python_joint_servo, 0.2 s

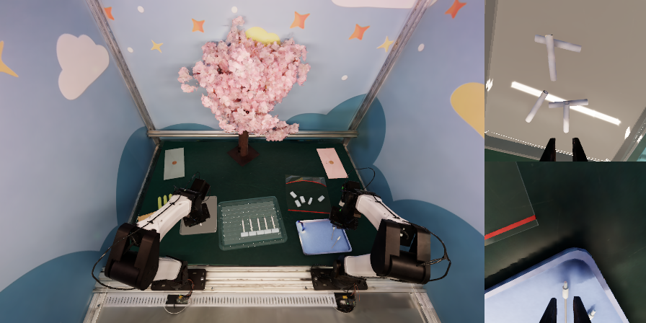R joints -12 80 43 -53 0 13, 201 -351 34, -1 0 -100, -44 -90 0, 17. L joints -16 78 45 -51 -5 -39, 221 256 46, 11 5 -99, 38 -93 -1, 16. Camera -128 66 883, 63 0 -77, 0 -100 0
right.servo_j([-0.217, 1.398, 0.752, -0.932, -0.007, 0.233])
right.gripper.move(0.017)
left.servo_j([-0.284, 1.369, 0.781, -0.886, -0.080, -0.674])
left.gripper.move(0.016)

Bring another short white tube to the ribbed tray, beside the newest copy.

left.servo_j([-0.276, 1.381, 0.747, -0.797, -0.100, -0.646])
left.gripper.move(0.017)
